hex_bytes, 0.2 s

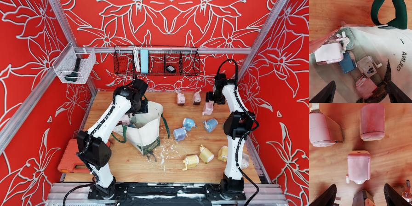R 410 747 655, 6 96 28, 98 0 -21, 73. L -96 645 498, -1 93 37, 100 -2 9, 79. Camera 880, 0 76 65, 100 0 0

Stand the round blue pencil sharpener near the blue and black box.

8008008008008008003097627E69148AF7C9677221
